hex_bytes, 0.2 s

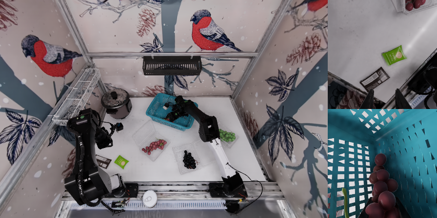R 14 851 590, -75 65 -13, 42 62 66, 25. L -301 679 322, 14 99 9, 58 0 -81, 26. Camera 880, 0 77 64, 100 0 0

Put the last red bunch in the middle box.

84B8177A27D78127CFCB0800800800800800800B6C
